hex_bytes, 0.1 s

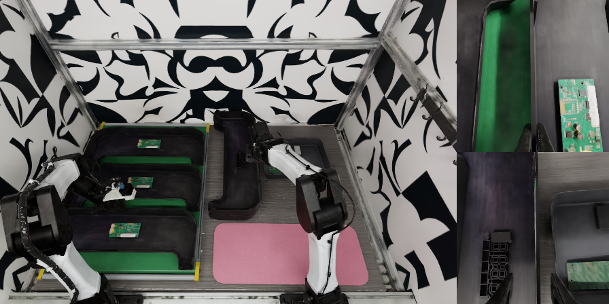R 117 814 613, -3 83 55, 100 5 -1, 37. L -344 816 380, 56 82 -11, -1 -12 -99, 4. Camera 911, 1 79 61, 100 -1 0

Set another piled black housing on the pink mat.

7F87FB81480080080098E7E0803835800800800FFF
